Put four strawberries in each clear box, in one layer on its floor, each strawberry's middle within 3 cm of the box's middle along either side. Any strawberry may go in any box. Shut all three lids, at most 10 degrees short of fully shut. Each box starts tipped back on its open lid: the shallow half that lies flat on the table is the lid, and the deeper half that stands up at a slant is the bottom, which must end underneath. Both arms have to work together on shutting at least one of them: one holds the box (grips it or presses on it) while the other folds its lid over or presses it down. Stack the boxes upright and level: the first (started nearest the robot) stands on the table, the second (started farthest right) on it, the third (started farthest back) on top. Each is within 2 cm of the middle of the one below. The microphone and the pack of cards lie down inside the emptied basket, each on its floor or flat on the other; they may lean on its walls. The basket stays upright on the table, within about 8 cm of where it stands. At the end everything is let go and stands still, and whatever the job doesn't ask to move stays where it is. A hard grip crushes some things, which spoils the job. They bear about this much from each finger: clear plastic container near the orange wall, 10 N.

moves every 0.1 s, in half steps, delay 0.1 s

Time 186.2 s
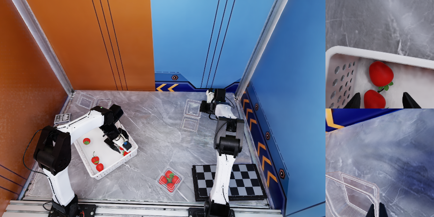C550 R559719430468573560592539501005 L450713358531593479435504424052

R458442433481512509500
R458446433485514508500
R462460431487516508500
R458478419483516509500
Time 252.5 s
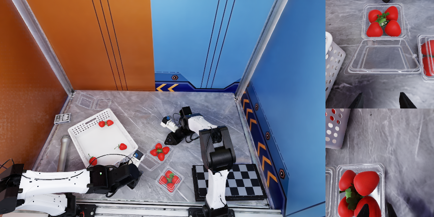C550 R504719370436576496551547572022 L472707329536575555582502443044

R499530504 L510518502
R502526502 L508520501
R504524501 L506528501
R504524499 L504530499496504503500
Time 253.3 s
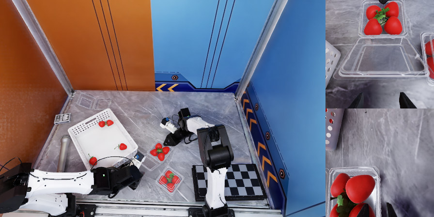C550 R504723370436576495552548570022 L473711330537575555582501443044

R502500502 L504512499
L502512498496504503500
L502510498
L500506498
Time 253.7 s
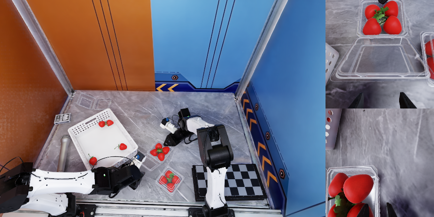C550 R504724371436577495553548570022 L474712330537575554582501442044

hold
hold
hold
hold
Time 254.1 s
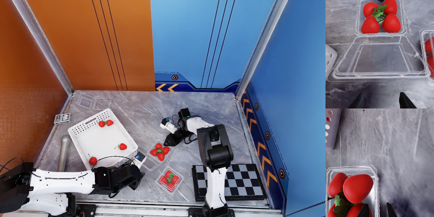C550 R504724371436577495553548570022 L474712330538576553581501441044

R500500500500500500484
R500500500500500500484
R500500500500500500493
hold
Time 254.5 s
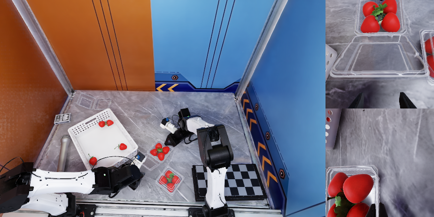C550 R504724371436577495553548570005 L474713330538576553581501441044

hold
hold
L508500511
L515500520
L522494529
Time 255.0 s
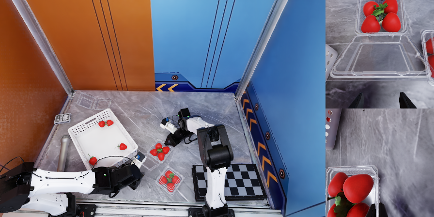C550 R504724371436577495553548570005 L473713330537576553581502442044

L533482530
L541460528503504493500
L538450525503504492500
L536446525501504494500
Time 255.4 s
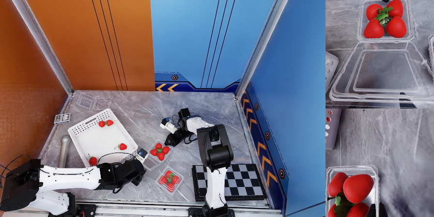C550 R504724371436577495553548570005 L476713335535577554582502442044

L530448526
L536448537
L541448546
L549460557
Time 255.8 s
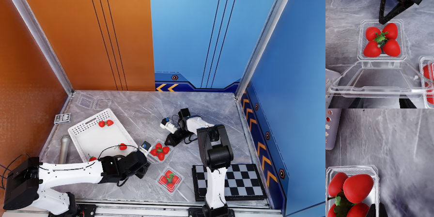C550 R504724371436577495553548570005 L481706341538575554582500443044

L551470561
L536484541
L534494535
L533498530
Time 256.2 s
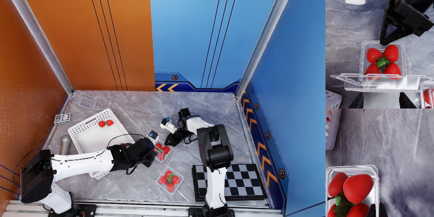C550 R504724371436577495553548570005 L488703350537576554582501443044

L537498535
L533494532
L530492526
L528490522
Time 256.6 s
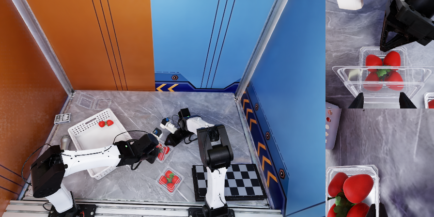C550 R504724371436577495553548570005 L491705355535577553582502442044

L527492518503502495500
L525492519503502495500
L525490519503502493500
L525488521503502493500
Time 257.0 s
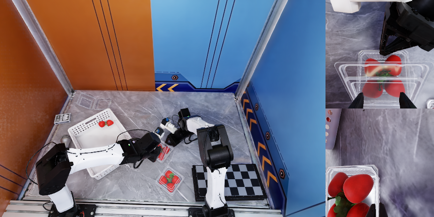C550 R504724371436577495553548570005 L493707357535578552581502442044

L527488520503502493500
L524486515503502493500
L522484511503502493500
L517482508503502493500
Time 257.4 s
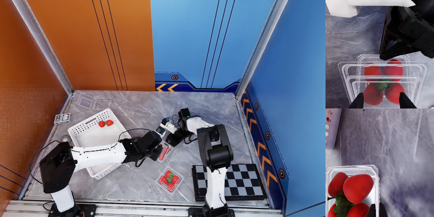C550 R504724371436577495553548570005 L494708359535577553581502442044

L515482508503502493500
L515482506
L515482506
L513484504
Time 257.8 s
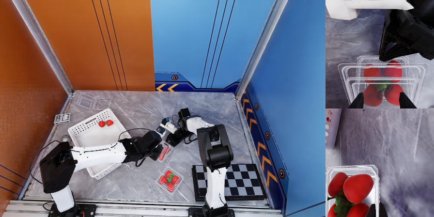C550 R504724371436577495553548570005 L495707360536577553581502442044

L510488502
L504496501
hold
hold
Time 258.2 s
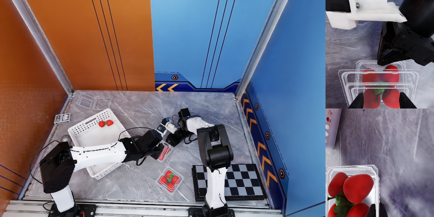C550 R504724371436577495553548570005 L496705360538576553581501441044

hold
R500500500500500500518
R500500500500500500518
R500500500500500500511
hold
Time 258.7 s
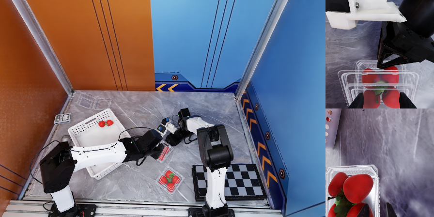C550 R504724371437577495553548570022 L496705360538576553581501441044

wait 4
R508490501
R514482502
R523474507 L507514509
R532464513 L515526520
R542454526 L518536526
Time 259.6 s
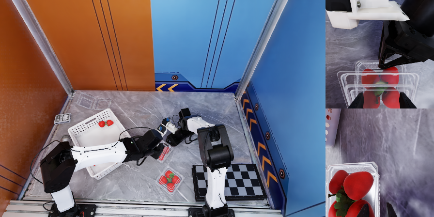C550 R505723371437577495553548570022 L497706361538576553581501441044

R546452526 L516534524
R541458520 L515524518
R536470511 L514514516
R529480504494496501500 L514510514
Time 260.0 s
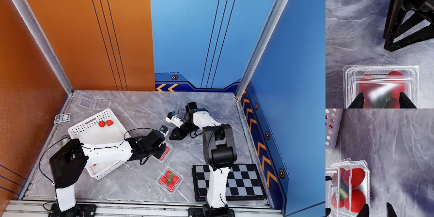C550 R512716376437577498554545571022 L498713364536577552581502441044

R522484501494496503500 L512510512
R518486499494498503500 L509510509
R516486500 L505514505
R510488499 L503518504
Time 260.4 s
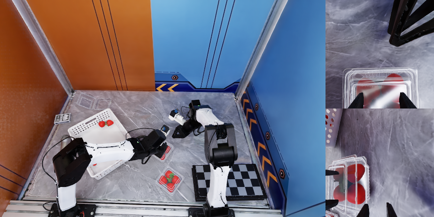C550 R516714377437578497554546571022 L500714366538575553581501441044

R506492499 L500524502
R502494498 L498530500
R502494500 L496528499
R500494500 L493524497
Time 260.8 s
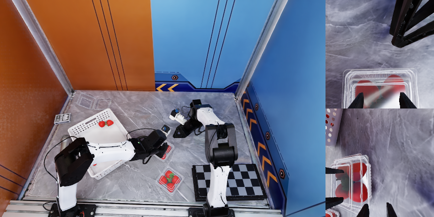C550 R516714377437578496553547571022 L501715367539574554581500441044

R500494502 L491520495
R500494500 L491516495
R500496500 L491514495
R500496498 L491514495
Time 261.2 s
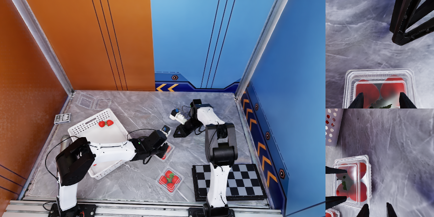C550 R517713377437577496553547571022 L502716367539575554581500441044

L491514495
L493512495
L496508499
L498504498
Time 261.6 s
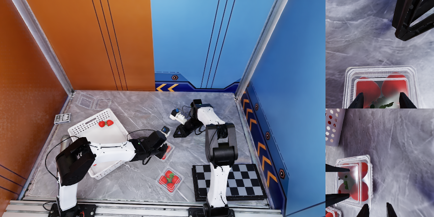C550 R517713377436577495552548570022 L501718366538575553581501441044

L498504498
L498504498
L498504498
L498504498
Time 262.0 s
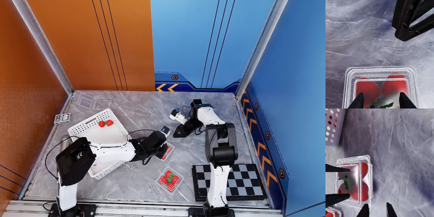C550 R517713377436577495552548570022 L501718366538575553581500441044

L498504498
hold
L498502498
hold
L498502498
hold
hold
L498502498
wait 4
R508490501499506496540 L495484497498500502482
R516482502497514492540 L493464493498500502482
R510480497494522489540 L491442491498496502491
R501478490492526487533 L492420489500494498500
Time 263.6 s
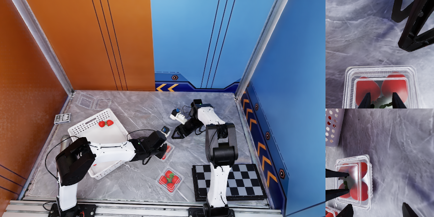C550 R517713377436577496554549568065 L500718366537576553581501441027

R494478485491532483524 L491394493503484493500
R490484485491538481509 L494366499508476487500
R488490488491534481500 L501366504512476482500
R488494490491538479500 L480380517513468480500
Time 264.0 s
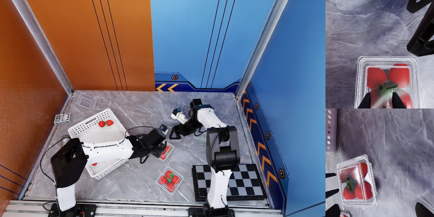C550 R517711375441581500566549557093 L496710364531580552584503446027

R491496491491544477500 L456404529513460480500
R488494488491546477500 L435426542511454480500
R488492490491544477500 L423438552513450480500
R491492493493540481500 L423448554513454482500
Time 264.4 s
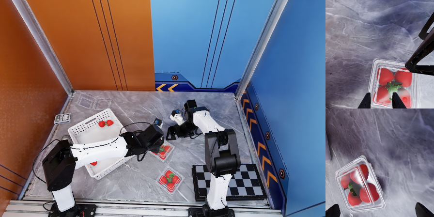C550 R514711373449586503579545541093 L490702367526577558592500460027

R493494493493540481500 L425452552513456482500
R492496489493540479500 L427452553513456480500
R490492489495538481500 L431450551515458480500
R488492488495538481500 L429446555517458477500
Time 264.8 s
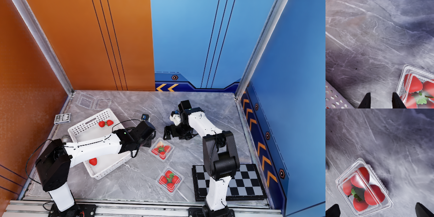C550 R512712372458590505588540524093 L477702373514576563598498480027

R490492487495540481500 L429446553517458477500
R492492487495540481500 L435446552519460479500
R492492487495540481500 L433446556519458479500
R494488485495540479500 L432446557519458479500
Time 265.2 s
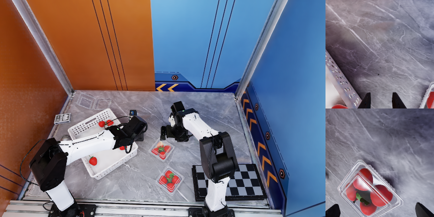C550 R508712369466594506594534508093 L465702380504575566600495499027

R494486489497538480500 L433448554519460479500
R493482491497540480500 L429448553521458481500
R491482493497540480500 L429448553521458481500
R493484493497538480500 L433448550522460483500
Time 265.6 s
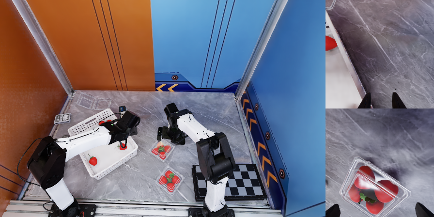C550 R506712367474596505596526491093 L453702386495574567598491518027

R494492489495540479500 L429448555522460483500
R496500486493540477500 L428450557520458483500
R498506488491540477500 L433450556520460483500
R498508488491540477500 L434452558520458485500
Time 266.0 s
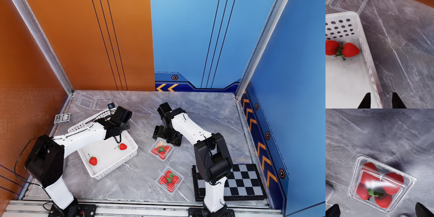C550 R503710365482598505595519475093 L441701392485572567592486536027

R501508490490540475500 L432458559518458487500
R502506490493538477500 L433466554516460487500
R502506490493536477500 L427468555515460490500
R506506487492536475500 L425466555515458490500
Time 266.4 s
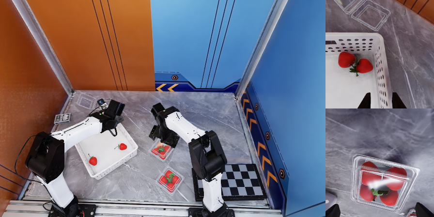C550 R500711364489599502591511459093 L429700399475571566583480553027

R504506487493534477500 L429464553515460490500
R504516485495526481500 L427466551515460490500
R504524483498516484500 L424468550515458490500
R504528485500510486500 L428468549515460492500
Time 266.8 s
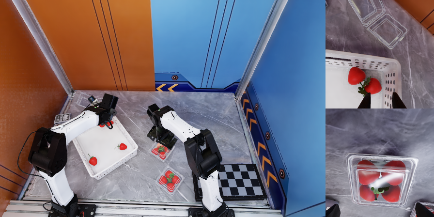C550 R499711363495600499585504447093 L418699406466571561570476567027

R506524489502506488500 L424470550513460492500
R509522493502504488500 L422470550513458492500
R510516499504504489500 L426470547513460494500
R510514501504504489500 L422474546513458494500
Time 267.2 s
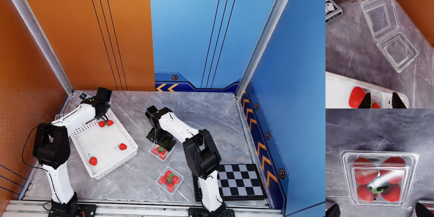C550 R498713361496600498583502445093 L406699413458572555555472578027

R510514499504502489500 L422478544511458494500
R510514499502502490500 L427478541511460494500
R510512497502502490500 L431492538510466497500
R506506499501502494500 L442502531508474499500
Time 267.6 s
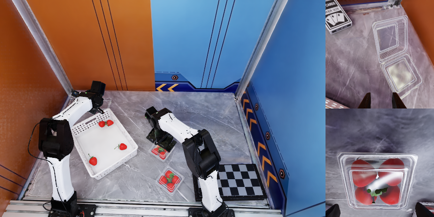C550 R498714361498600499583501444093 L395699421451573548538468587027

R504502499 L450508530508482499500
L458504528508486501500
L468498529510490501500
L478490531512492500500
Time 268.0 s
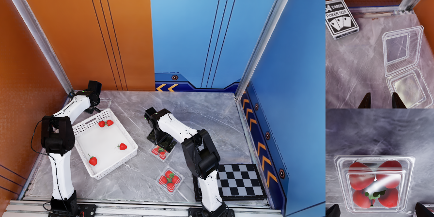C550 R499715361501600499583499444093 L387705423448574542530470590027

L486488528514496500500
L488486528514496502500
L488488528514496502500
L488494526512498500500
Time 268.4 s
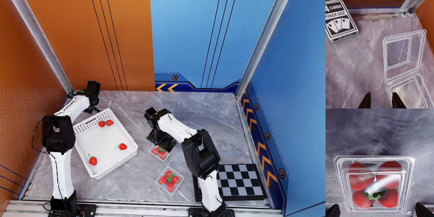C550 R499715361501600499583499444093 L385706425447574543529468590027

L487498524510498501500
L487494522508498501500
L493490519508498501500
L497486519508500501500
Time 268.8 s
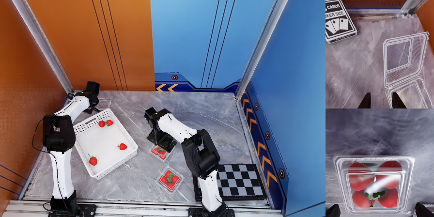C550 R499715361501600499583499444093 L383709426447573542528468591027

L499480518510500501500
L499476518510500501500
L499478518510500501500
L498478516510500501500
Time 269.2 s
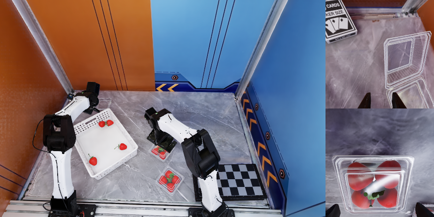C550 R499715361501600499583498444093 L383709426447573543528468590027

L498482514508500501500
L499488508
L499492504
L498496500
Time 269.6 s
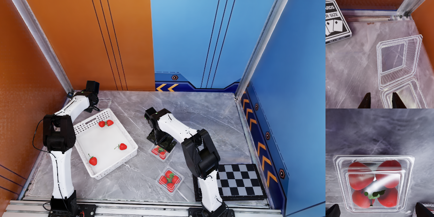C550 R499715361501600499583499444093 L383707428447572545528464589027

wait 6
R498510502
R494518503
R494518503502502500500
R494518503
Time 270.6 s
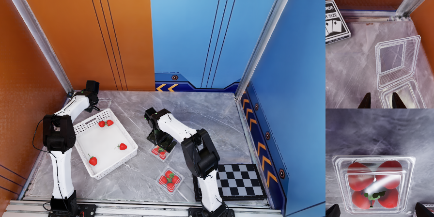C550 R499716361501600498583498444093 L383707428447572546528464589027

R496516503
R498518500
R502522498
R501524496
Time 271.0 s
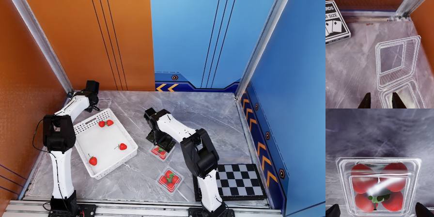C550 R498716362500600500583500444093 L383707428447571546528464589027

R503526495
R501524496
R502524498
R502520498
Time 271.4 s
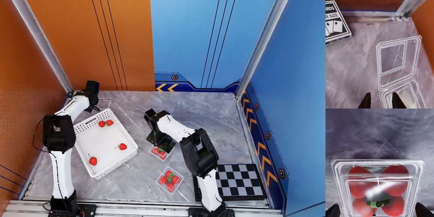C550 R498718362500600500583500444093 L383707428447571545528464589027

R502516498
R503514495
R503512495
R503512495
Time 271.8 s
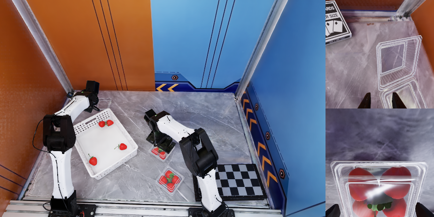C550 R498719362500600500583500444093 L383707428447572545528464589027

R503512495
R503510495
R502506498
hold
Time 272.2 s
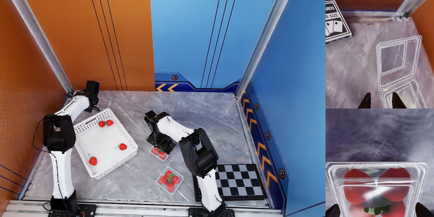C550 R498721361500600499582499443093 L383707428447572545528464589027

hold
hold
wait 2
R500498500500500500492
R500498500500500500492
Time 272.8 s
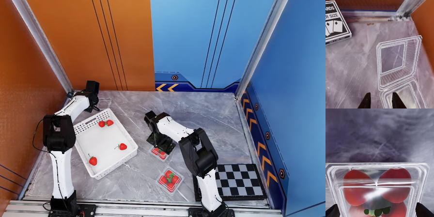C550 R498721361501600500582499443092 L383707428447572545528464589027

R500498500500500500495
hold
hold
R500498500500500500506
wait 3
R500488500 L485506506
R500476500 L468514515
R500458502 L449528528
R499444504 L441542541
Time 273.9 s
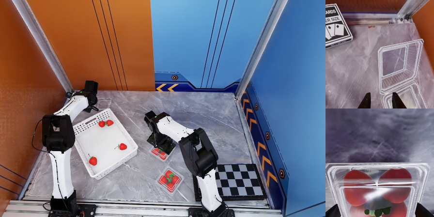C550 R499720361501600499582498443091 L380707428446571545527465589027

R498422502 L455556549
R502406498 L473566548497506496500
R503420493 L495554537497508496500
R513434464 L506534529499508496500
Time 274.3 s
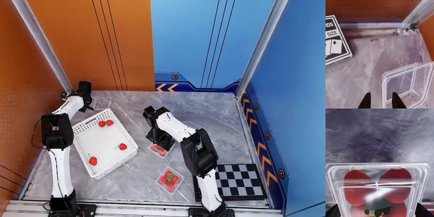C550 R498712362501600499582499443091 L370712432444571543526466590027

R525448434 L511520523501508496500
R527454423500502500500 L511514521503506495500
R527462419 L511518519503506495500
R525476420502506502500 L509518517503504495500
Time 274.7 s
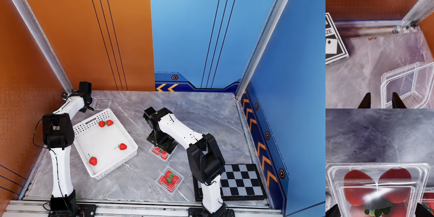C550 R500706354502600499582498443091 L370713433445571544527466590027

R530486413502506502500 L508518515
R526488417505506503500 L505516509
R523486424507506505500 L505510505
R518488433507506507500
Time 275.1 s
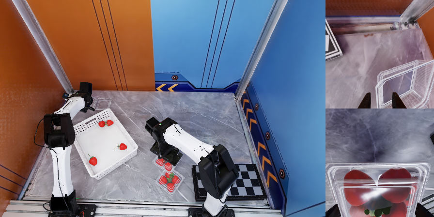C550 R506705338503600497582495442091 L371716435447572545528465589027

R515492437505506505500
R514494445505506505500
R511496454505506505500
R509504466505506505500
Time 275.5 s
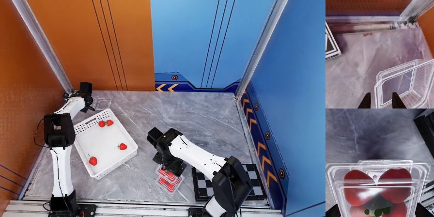C550 R509704327503600498581496442091 L371716435447572545528464589027

R505510477503506506500
R502514486503504504500
R497508492503504506500
R493506497505502505500
